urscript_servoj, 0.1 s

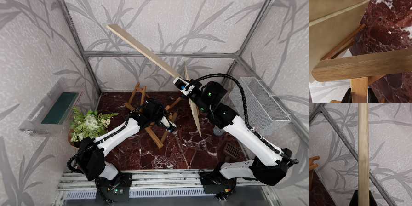R joints 43 76 86 -8 13 -49, 334 -48 486, 87 50 4, 30 -59 75, 8. L joints -42 83 68 -20 11 97, 300 -13 238, 47 -68 -56, -32 46 -83, 17. Camera -144 94 876, 65 -3 -76, -2 -100 2
servoj([0.7515, 1.3182, 1.5009, -0.1451, 0.2313, -0.8596]) # right
rq_move(232) # right
servoj([-0.7386, 1.4503, 1.1904, -0.3432, 0.1854, 1.6889]) # left
rq_move(207) # left

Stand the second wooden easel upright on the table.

rq_move(255) # right
servoj([-0.7116, 1.3766, 1.1063, -0.4065, 0.2072, 1.7170]) # left
rq_move(255) # left
